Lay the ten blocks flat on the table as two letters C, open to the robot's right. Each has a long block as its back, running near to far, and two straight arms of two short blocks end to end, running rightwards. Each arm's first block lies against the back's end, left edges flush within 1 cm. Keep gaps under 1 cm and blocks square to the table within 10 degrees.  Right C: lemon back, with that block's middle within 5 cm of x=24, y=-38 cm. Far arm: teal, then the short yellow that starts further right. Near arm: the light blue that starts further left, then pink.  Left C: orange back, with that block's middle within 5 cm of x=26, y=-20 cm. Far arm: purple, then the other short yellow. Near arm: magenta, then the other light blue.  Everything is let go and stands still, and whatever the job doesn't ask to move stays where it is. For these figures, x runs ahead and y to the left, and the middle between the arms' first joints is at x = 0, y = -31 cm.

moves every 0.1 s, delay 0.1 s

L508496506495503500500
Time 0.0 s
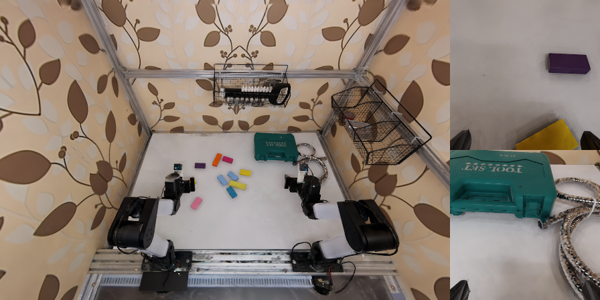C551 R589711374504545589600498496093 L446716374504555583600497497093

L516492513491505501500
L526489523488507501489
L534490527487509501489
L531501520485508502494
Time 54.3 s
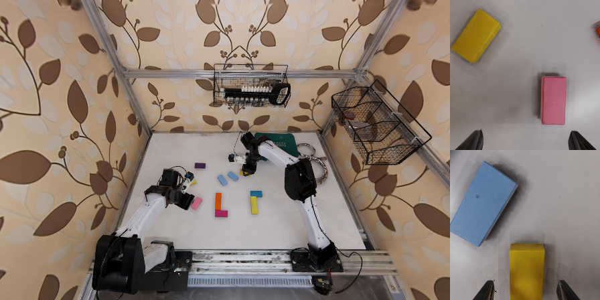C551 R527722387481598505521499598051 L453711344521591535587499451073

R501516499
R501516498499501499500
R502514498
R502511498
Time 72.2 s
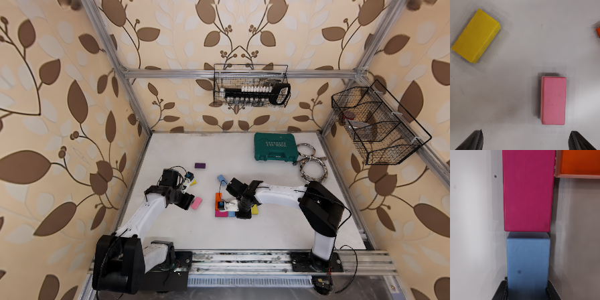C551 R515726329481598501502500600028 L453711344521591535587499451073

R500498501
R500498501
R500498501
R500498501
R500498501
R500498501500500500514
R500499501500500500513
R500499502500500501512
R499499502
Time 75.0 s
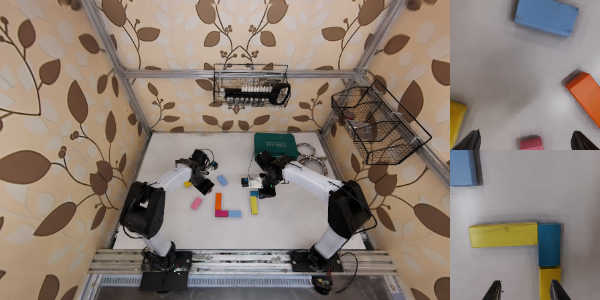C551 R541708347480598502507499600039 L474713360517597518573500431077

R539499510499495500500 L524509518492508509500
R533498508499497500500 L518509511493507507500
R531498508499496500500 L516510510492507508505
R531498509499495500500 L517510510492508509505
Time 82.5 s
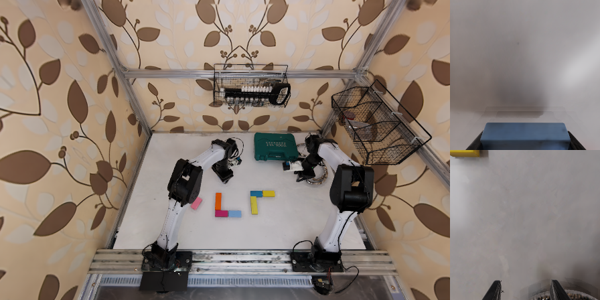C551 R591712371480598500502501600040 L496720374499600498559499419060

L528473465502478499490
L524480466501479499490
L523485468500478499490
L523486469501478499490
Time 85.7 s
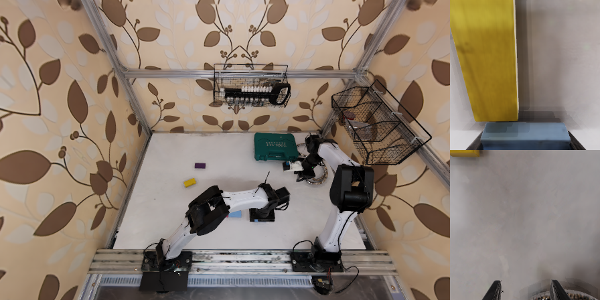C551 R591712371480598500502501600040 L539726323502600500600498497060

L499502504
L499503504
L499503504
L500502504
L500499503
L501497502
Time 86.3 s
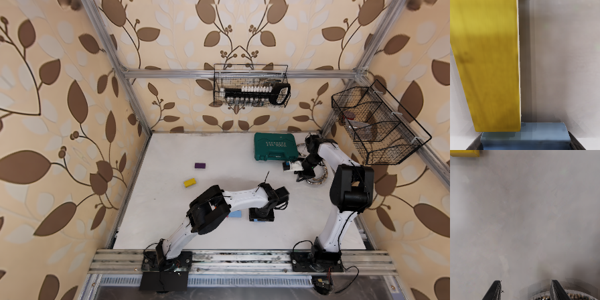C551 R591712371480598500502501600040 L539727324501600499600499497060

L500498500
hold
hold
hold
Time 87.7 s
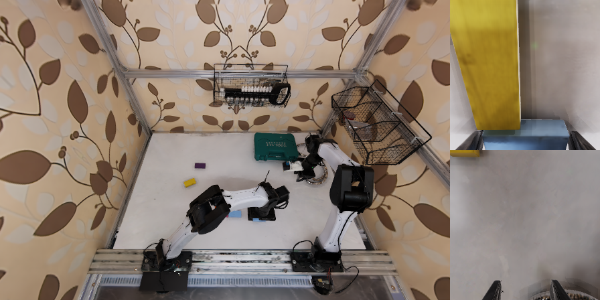C551 R591712371480598500502500600040 L539726324500600499600500497072

L499467501501501500500
L496462500501503500500
L481467502503506501500
L469471505504510500500
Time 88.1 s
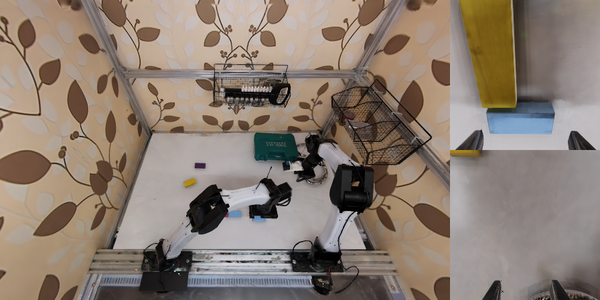C551 R591712371480598500502500600040 L540719324500600499600500496072

L457477510506511499500
L452483514507511499500
L459488516507511498500
L463492516507511497494
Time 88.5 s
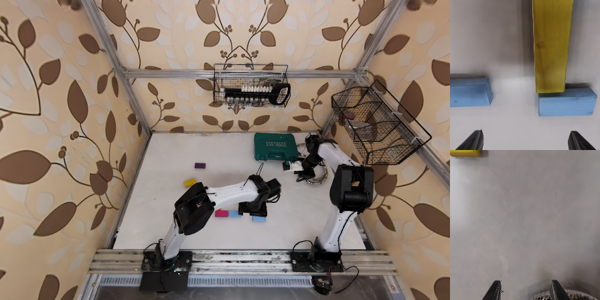C551 R591712371480598500502500600040 L526715325498600500599502490072

L464493516508512496494
L462494516508512496500
L462494517508512496495
L463494518509512495495
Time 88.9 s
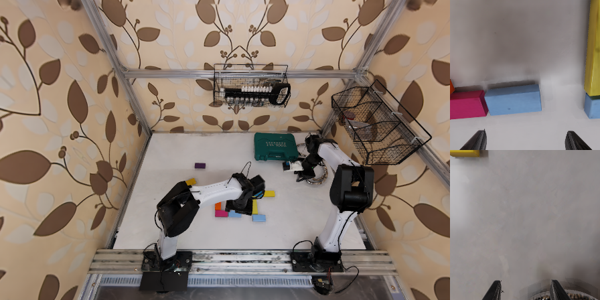C551 R591712371480598500502500600040 L511714329499600503598501481065

L463496517508512496500
L462497517508512496500
L462498517508513497500
L462499516508513497500
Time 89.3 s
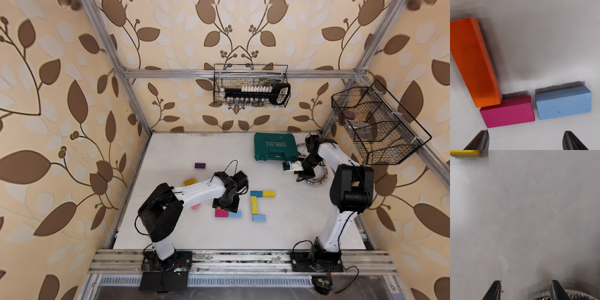C551 R591712371480598500502500600040 L499714332501600505597500475063

L462500516509513497492
L461501516509514497492
L462501516508514497500
L463502516508514497500
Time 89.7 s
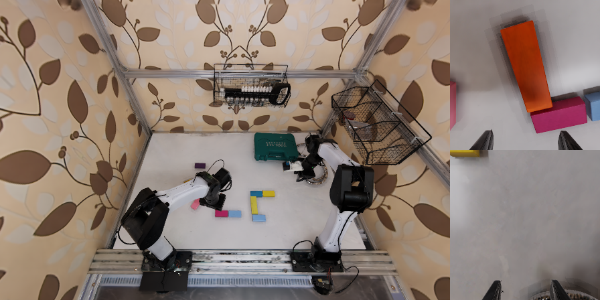C551 R591712371480598500502500600040 L483716336503600509594500467055

L467503514508514496500
L472504512507513496500
L478503510507512496500
L490500509506510497500
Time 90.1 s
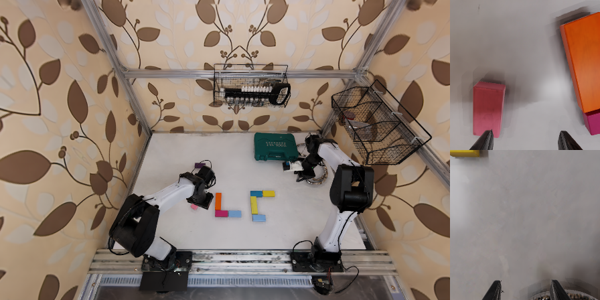C551 R591712371480598500502500600040 L470717340505599512592500461055

L493501507506510497500
L494501506506509497500
L492503506505507497500
L493502505505506497500
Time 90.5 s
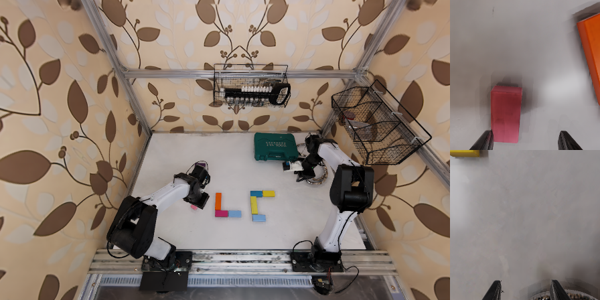C551 R591712371480598500502500600040 L467719341506599513590501456055

L495501506505506496500
L495501505505506497500
L495501505505506497500
L496501505506506497500
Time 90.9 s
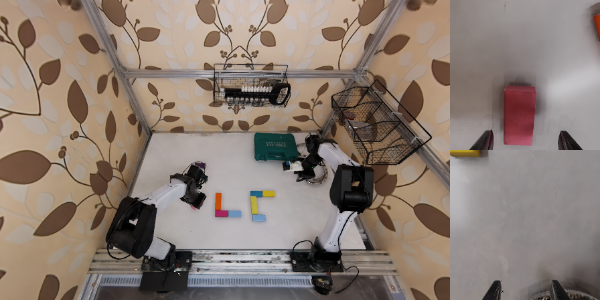C551 R591712371480598500502500600040 L464720342507599513588500453055

L498500504505505497500
L501499504505504497500
L503498504505503497500
L503498503505502497500
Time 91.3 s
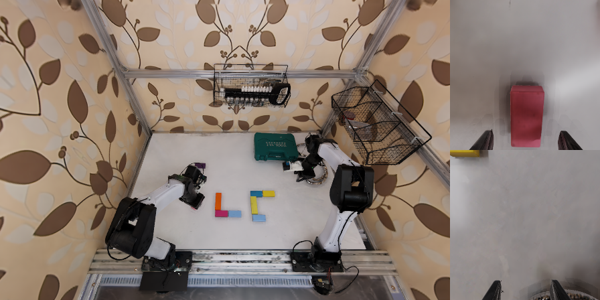C551 R591712371480598500502500600040 L463720342508599514587500451055

L503498503504502497500
L502498502504502498500
L502497503504502498500
L502499502503501499500
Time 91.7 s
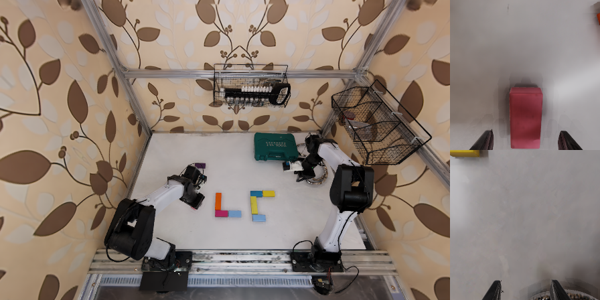C551 R591712371480598500502500600040 L463720342509598516586500450055

hold
hold
hold
hold
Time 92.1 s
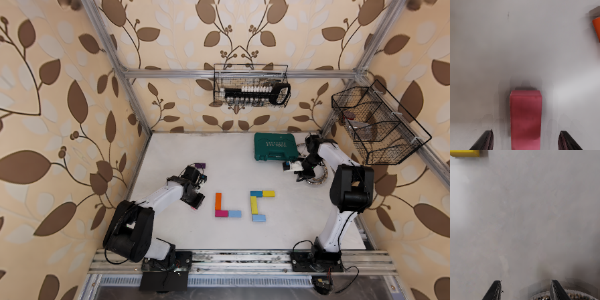C551 R591712371480598500502500600040 L463720343510598518586500449055

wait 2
L500505499
L499510499
L499512500
L500512501
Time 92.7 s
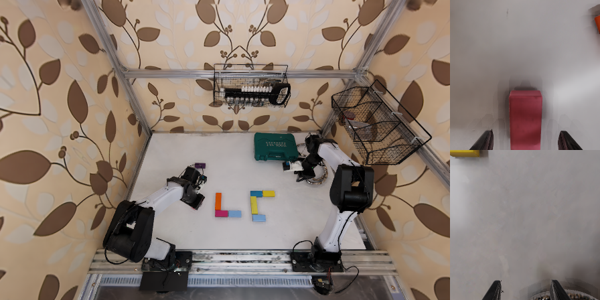C551 R591712371480598500502500600040 L463721342510598518586500449055

L501512502
L501513502
L500513501
L500511501
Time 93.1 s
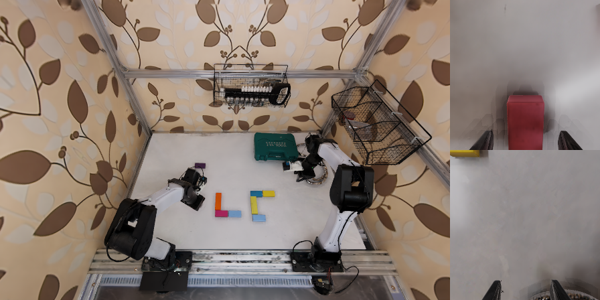C551 R591712371480598500502500600040 L463724343510598518586500449055

L500508501
L500506501
L500504501
L500505500
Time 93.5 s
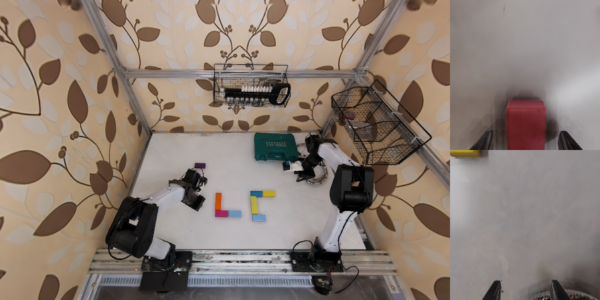C551 R591712371480598500502500600040 L463725343511598519586501449055

L500505499
L500504499
L499503499
hold
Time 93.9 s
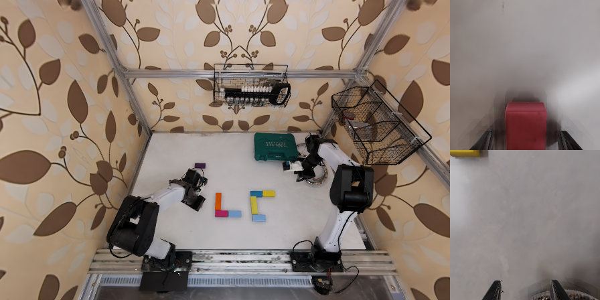C551 R591712371480598500502500600040 L463726343510598518586500449055

hold
hold
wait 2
L500500500500500500460
L500500500500500500460
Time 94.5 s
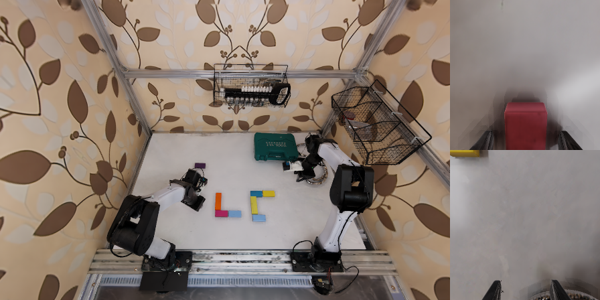C551 R591712371480598500502500600040 L463726343510598518586500449046

L500500500500500500464
L500500500500500500473
L500500500500500500473
L500500500500500500473
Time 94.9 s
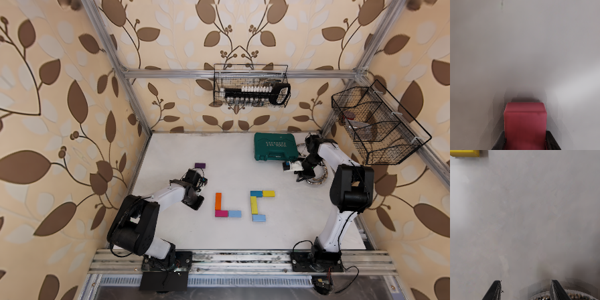C551 R591712371480598500502500600040 L463726343510598518586500449028

L500488500
L500477500
L501465500500502500490
L504456502501505499490
L517461498501511499490
L529471491500516500490
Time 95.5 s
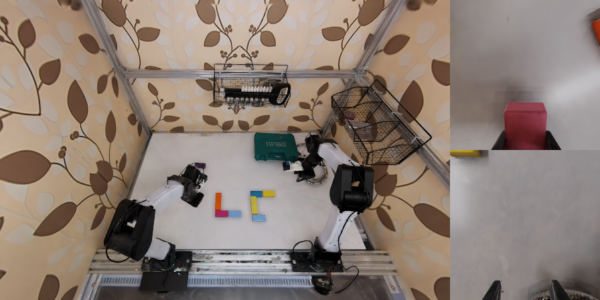C551 R591712371480598500502500600040 L464718344510598518585501448028

L539482485498518500490
L543486486499517500490
L542488490499514500490
L543492491499512500490
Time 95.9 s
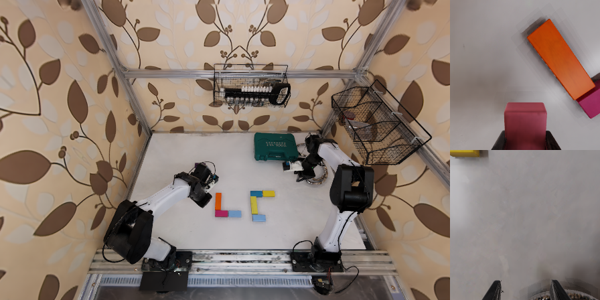C551 R591712371480598500502500600040 L478713340514598515572501431028

L543493492499511500490
L543493492500510499490
L530493496501506499490
L530494496501506499490
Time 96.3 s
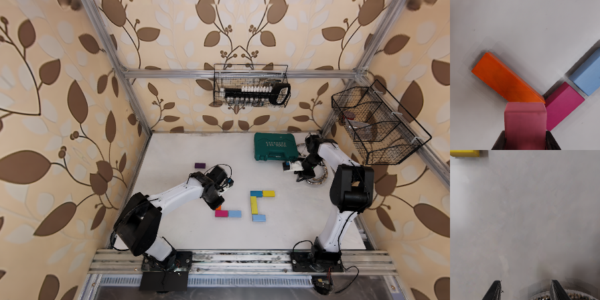C551 R591712371480598500502500600040 L490712337515598512562500422028

L534494496501507500490
L543494496501509500490
L533495497501506500490
L531496496501506500490
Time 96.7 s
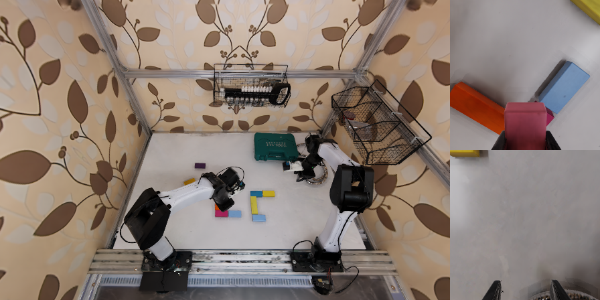C551 R591712371480598500502500600040 L503712335517598510552500415028

L533496495500507500490
L542496495501509500490
L533496495501507499490
L531497495500507499490
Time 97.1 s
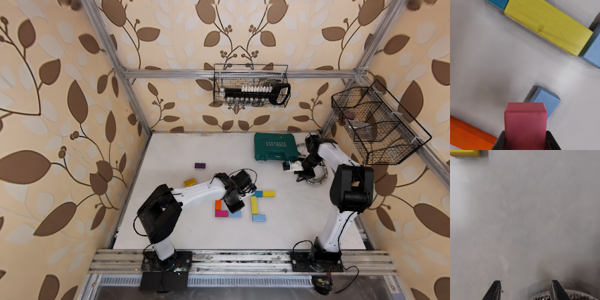C551 R591712371480598500502500600040 L514712333518598509544500410028

L533497495500508500490
L543497495500511500490
L534498493500509500490
L531499491500510500490
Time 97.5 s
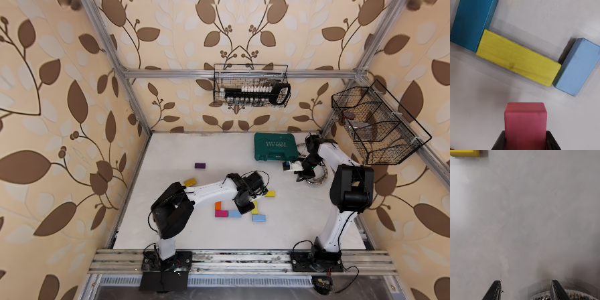C551 R591712371480598500502500600040 L526713331519598508536500407028

L532499491500510500490
L542499491500512500490
L533499491500510500490
L532501490499511500490
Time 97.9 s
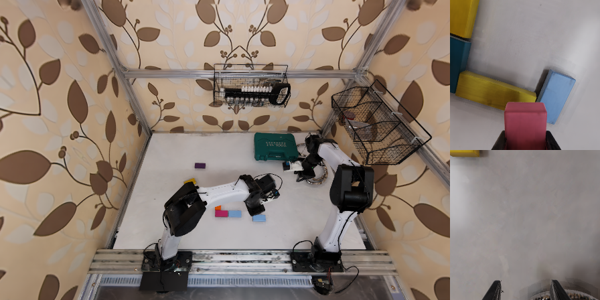C551 R591712371480598500502500600040 L537714330520598507527501404028

L531502490499511501490
L541503490499513500490
L531502490499511500490
L530504488498512501490
